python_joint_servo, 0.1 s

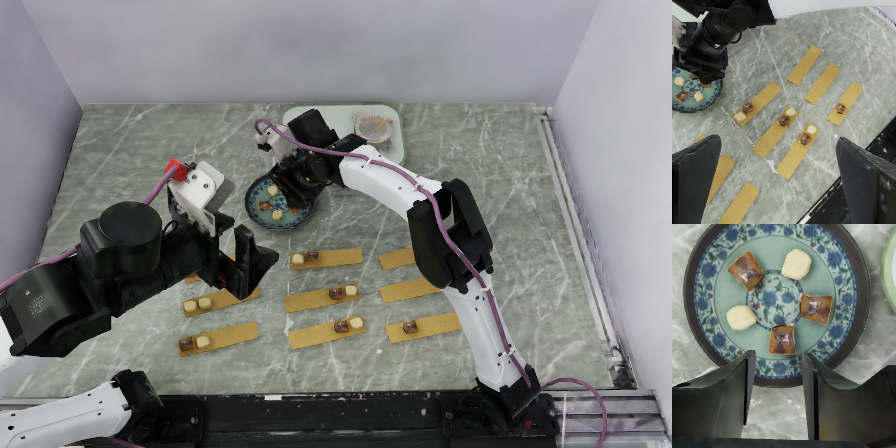R joints 37 134 111 -32 -13 -17, 436 54 56, 31 52 -80, 85 -53 -1, 36. L joints -54 47 69 -41 -9 -11, 167 99 351, 67 -67 -32, -67 -73 13, 88. Camera -179 6 955, 52 -3 -85, -2 -100 3
right.servo_j([0.637, 2.346, 1.944, -0.561, -0.235, -0.295])
right.gripper.move(0.036)
left.servo_j([-0.942, 0.828, 1.202, -0.714, -0.150, -0.198])
left.gripper.move(0.088)

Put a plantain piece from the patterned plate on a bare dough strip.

right.servo_j([0.642, 2.343, 1.922, -0.520, -0.229, -0.292])
